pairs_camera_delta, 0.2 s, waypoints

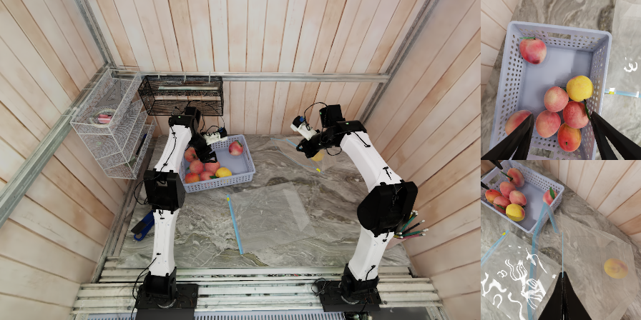R 235 -47 877, -44 18 88, 70 -55 46, 1. L -125 -28 954, 39 40 83, 38 75 -54, 81. Camera 882, 1 -63 -77

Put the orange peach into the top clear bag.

R: position x=+1 y=+0 z=-1 rotation rx=+0.2 ry=+0.2 rz=-0.2 grip=-1 | L: position x=-24 y=+11 z=-18 rotation rx=+0.3 ry=+0.2 rz=+6.3 grip=-1
